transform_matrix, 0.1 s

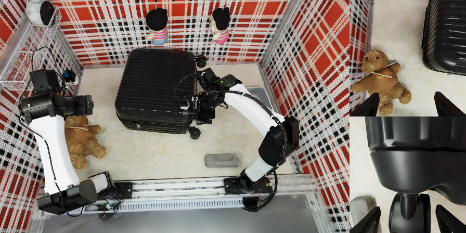R 276 -104 179, 8 29 -95, 99 -12 5, 78. L 254 351 317, 56 0 -83, 0 -100 0, 72. Camera -166 17 930, 50 -1 -86, -4 -100 -1
right matrix: 0.102 0.991 0.083 0.276 0.949 -0.122 0.291 -0.104 0.299 0.049 -0.953 0.179; gripper: 0.078
left matrix: 0.826 0.000 0.563 0.254 0.000 -1.000 0.000 0.351 0.563 0.000 -0.826 0.317; gripper: 0.072

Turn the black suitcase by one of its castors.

right matrix: 0.098 0.992 0.082 0.276 0.947 -0.118 0.298 -0.104 0.305 0.049 -0.951 0.179; gripper: 0.075
left matrix: 0.826 0.000 0.564 0.254 0.000 -1.000 0.001 0.351 0.564 -0.001 -0.826 0.317; gripper: 0.073
